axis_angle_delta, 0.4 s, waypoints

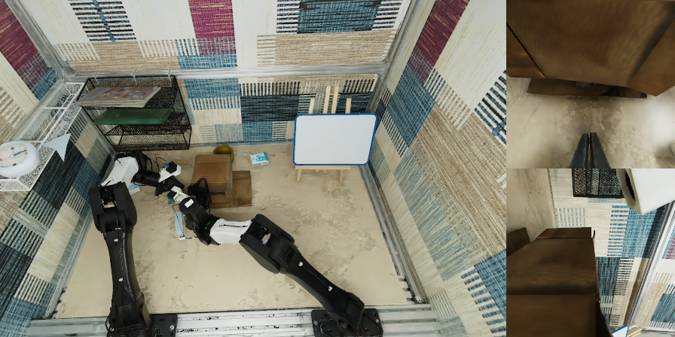R 457 148 124, 100 -5 -3, 3 1 100, 3. L 484 254 50, 6 -82 -58, -100 -7 0, 0. Camera -108 -48 901, 62 1 -79, -2 -100 -3

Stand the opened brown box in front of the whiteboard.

right position: -0.2 -0.4 1.7; rotation: 0.03 0.03 1.00 3.0; gripper: 0.0
left position: 0.0 0.0 0.0
